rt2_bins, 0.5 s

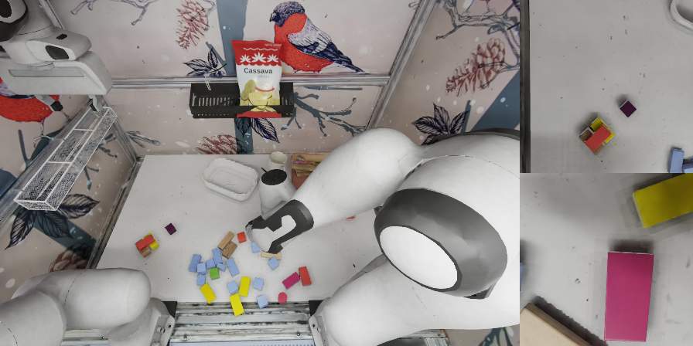R 252 -116 121, -8 -7 -99, 42 -90 3, 48. L 339 353 578, -3 0 -100, -1 -100 0, 78. Camera -120 -58 881, 65 0 -76, -1 -100 0

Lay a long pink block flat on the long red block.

0 128 126 128 128 128 127 98 128 128 128 128 128 128 0
